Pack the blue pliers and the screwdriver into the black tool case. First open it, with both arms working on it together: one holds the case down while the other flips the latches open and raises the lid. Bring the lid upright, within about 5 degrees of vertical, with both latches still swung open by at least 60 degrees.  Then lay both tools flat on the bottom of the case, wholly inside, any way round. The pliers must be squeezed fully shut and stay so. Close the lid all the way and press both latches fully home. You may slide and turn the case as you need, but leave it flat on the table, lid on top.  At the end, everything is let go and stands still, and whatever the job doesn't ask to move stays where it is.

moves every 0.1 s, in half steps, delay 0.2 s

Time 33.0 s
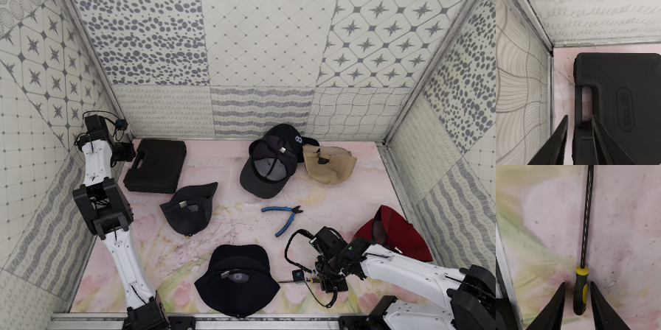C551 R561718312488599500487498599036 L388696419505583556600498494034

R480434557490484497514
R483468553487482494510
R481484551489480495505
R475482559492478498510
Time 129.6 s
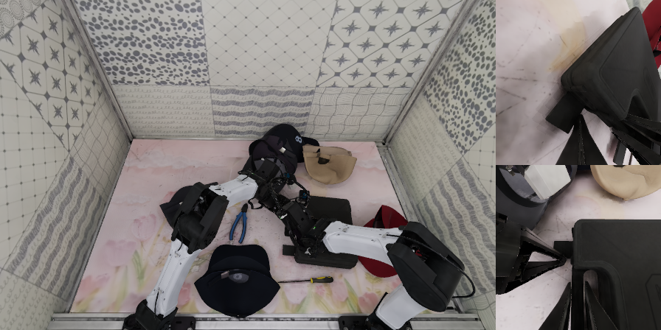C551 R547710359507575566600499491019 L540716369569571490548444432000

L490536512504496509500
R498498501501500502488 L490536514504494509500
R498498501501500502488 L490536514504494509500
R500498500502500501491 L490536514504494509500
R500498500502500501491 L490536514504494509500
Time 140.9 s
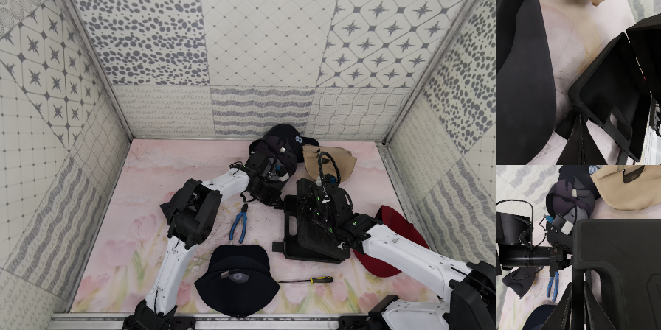C551 R546686362465563569585553495017 L533715377570571495551445434000

R544460490504502538490 L489542501500500508500
R546464490504502538490 L489542501500500508500
R547468488504502538490 L489540501500500508500
R549468489504502538490 L489540501500500508500
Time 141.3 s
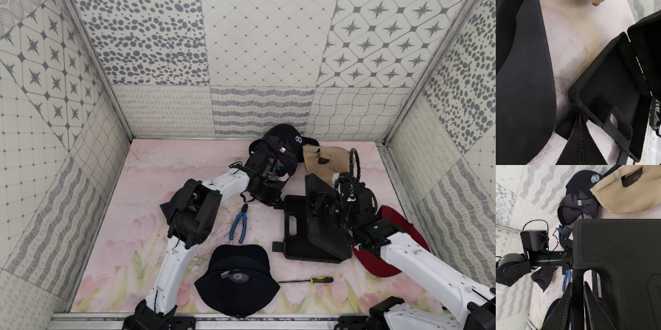C551 R552678361453554570572569496017 L533715377570571495551445434000

R549470489503502540490 L489542501500500508500
R551472488503502540490 L489542501500500508500
R553476488503502540490 L489542501500500508500
R553478488501502540490 L489540501500500508500
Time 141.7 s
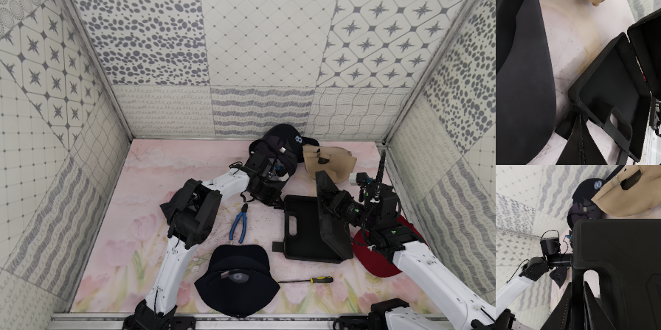C551 R559673361443542571557582497017 L533715377570571495551445434000

R555480489501502540490 L489542501500500508500
R555482489501502540490 L489542501500500508500
R555486489501502540490 L490542499500500508500
R556490487501502540490 L490542499499500510500
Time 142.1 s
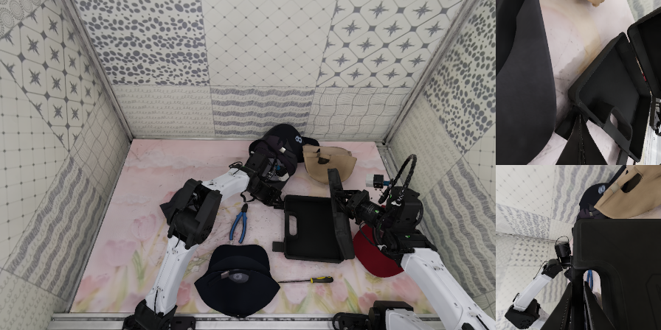C551 R567668360436528572539592498017 L533715377570571495551445434000

R553494488502502538490 L490540499499500510500
R546500490501502534490 L490542499497500510500
R538500490500502529490 L489542501499500510500
R525500493501502519490 L489540501499500510500
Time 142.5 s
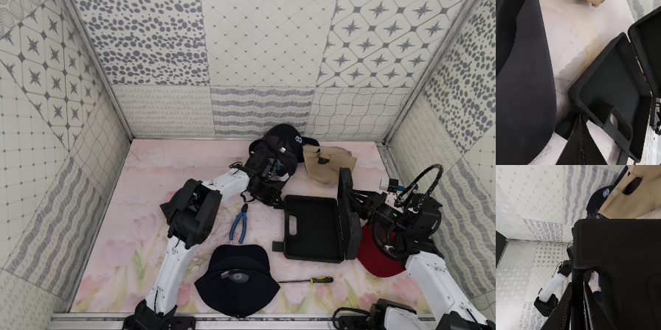C551 R576666360432514572520598500017 L534715378570571495551445434000

R523502494499502516490 L489540501499500510500
R521504493500504515490 L489540501499500510500
R521508493500504515490 L490540499500500508500
R521508491500504515490 L490540499500500508500
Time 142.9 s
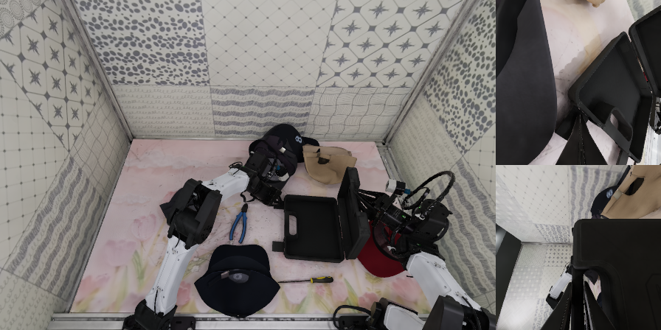C551 R581665359431506572509600501017 L533715378570571495551445434000

R521506491498504514490 L490540499497500510500
R521506491498504514490 L490542499497500510500
R515506492499504510490 L490540499497500510500
R510510493498504506490 L490540499500500508500
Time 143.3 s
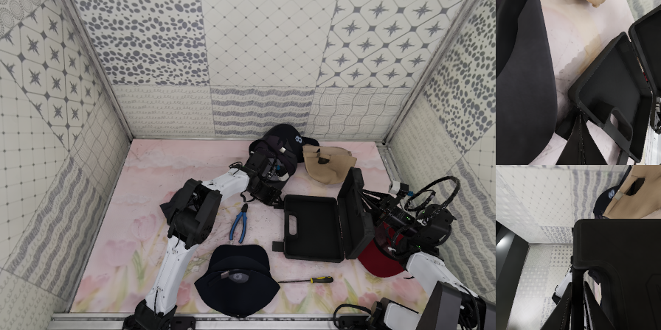C551 R584665359431501572502600501017 L533715378570571495551445434000

R506510493 L490540499500500508500
R504512493 L490540499500500508500
R502512492 L490540499497500510500
R502514492 L490540499497500510500
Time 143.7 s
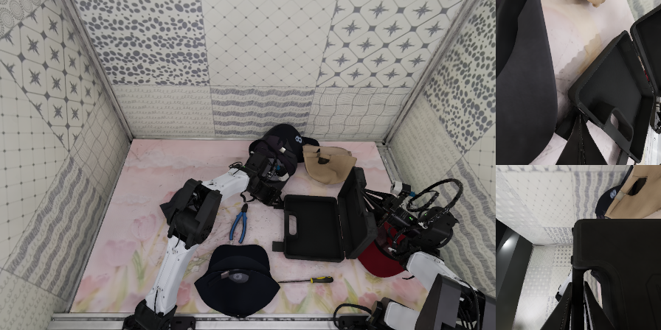C551 R585664359431498572500600502017 L533715378570571495551445434000

R502514492 L490540499497500510500
R502514492 L490540499500500508500
R502514492 L491538502500500508500
R502514492 L490540499500500508500
R502514492 L490540499497500510500
R502512494 L490540499497500510500
R501510496 L490540499499500510500
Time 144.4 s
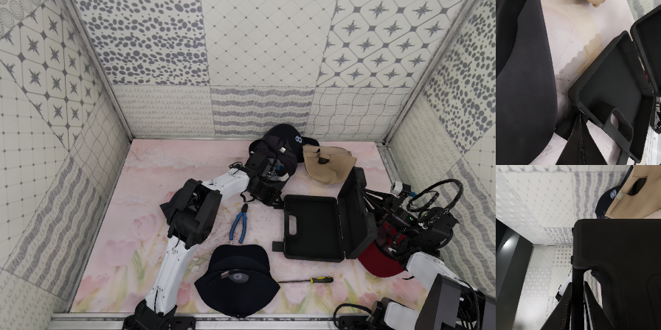C551 R585664359431498572499600502017 L533715378570571495551445434000

R502506499 L489540501499500510500
R502506499 L489540501499500510500
R502506499 L489540501499500510500
R502506499 L489540501499500510500
R502506499 L489540501499500510500
R502506499 L489540501499500510500
R502506499 L489540501499500510500
R502504501 L489540501499500510500
R502504501 L489540501499498510500
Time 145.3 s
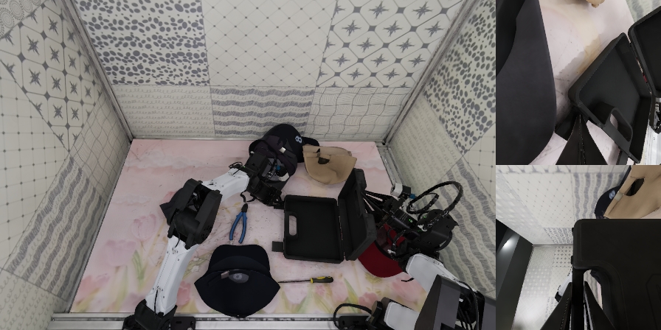C551 R585665358432498573499600502017 L534715378570571495550445434000

R502504501 L489540501499498510500
R502504501 L489540501499498510500
R502504501 L487540501499498510500
R502504501 L487542501499498510500
R502504501 L488498492499498510500
L486454484499500510500
R502504501 L488416470501502511514
R501502502 L491378458505504512506
R505500505 L504376443516512509506
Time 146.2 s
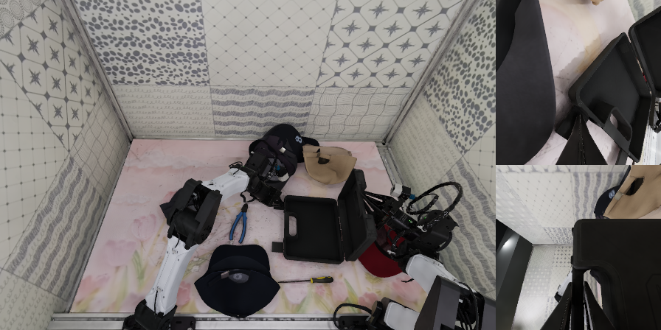C551 R585665358431498573499600502017 L533715377570571494551445434000

R505500505 L513384433527520506500
R505500505 L515412434530522504500
R505500505 L510444428529524506508
R505500505 L510462430531526509508
